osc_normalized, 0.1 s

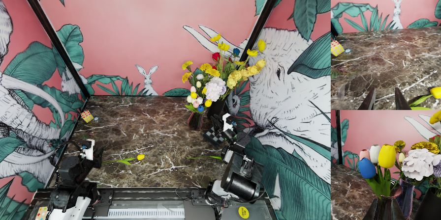R 346 -331 256, 85 51 13, 50 -86 9, 19. L 195 273 180, 92 -17 -35, -18 -98 0, 28. Camera -118 -53 882, 63 -2 -77, 0 -100 2

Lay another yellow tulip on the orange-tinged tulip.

[0.018, 0.017, 0.008, 0.024, 0.014, -0.011, 0.62, 0.000, 0.000, 0.000, 0.000, 0.000, 0.000, 0.40]
